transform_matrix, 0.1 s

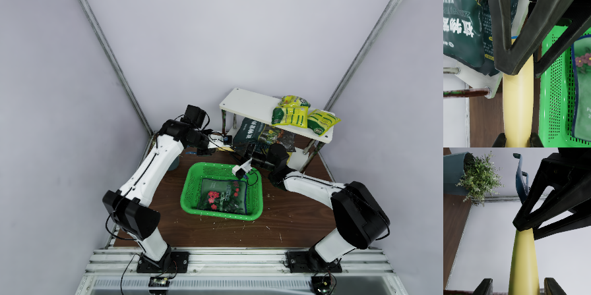R 376 18 268, 41 91 1, 2 -2 100, 40. L 382 88 283, 37 -52 -77, -89 4 -45, 19. Camera -49 62 792, 65 0 -76, 0 -100 -1
right matrix: -0.911 0.021 0.412 0.376 0.411 -0.022 0.911 0.018 0.029 1.000 0.012 0.268; gripper: 0.040
left matrix: -0.264 -0.892 0.366 0.382 -0.854 0.040 -0.518 0.088 0.448 -0.450 -0.773 0.283; gripper: 0.019

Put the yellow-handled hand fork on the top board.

right matrix: -0.911 0.016 0.411 0.380 0.410 -0.041 0.911 0.024 0.032 0.999 0.030 0.275; gripper: 0.024
left matrix: -0.264 -0.892 0.366 0.382 -0.854 0.040 -0.518 0.087 0.448 -0.450 -0.773 0.283; gripper: 0.007
